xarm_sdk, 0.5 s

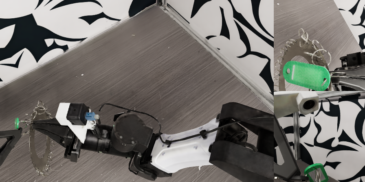R 429 24 241, 68 70 22, 72 -69 0, 3. L 432 79 253, 25 -83 -50, -51 -55 66, 17. Camera 136 -4 753, 41 -30 -86, -59 -81 0
right.set_servo_cartesian([428.7, 23.9, 240.6, -1.2, -77.0, -132.7])
right.set_gripper_position(25)
left.set_servo_cartesian([432.0, 79.1, 253.5, 127.3, -34.1, -6.4])
left.set_gripper_position(153)

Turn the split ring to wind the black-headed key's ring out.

right.set_servo_cartesian([428.4, 24.6, 238.1, -1.8, -77.8, -131.8])
right.set_gripper_position(0)
left.set_servo_cartesian([432.2, 79.0, 253.8, 127.3, -34.2, -6.4])
left.set_gripper_position(87)
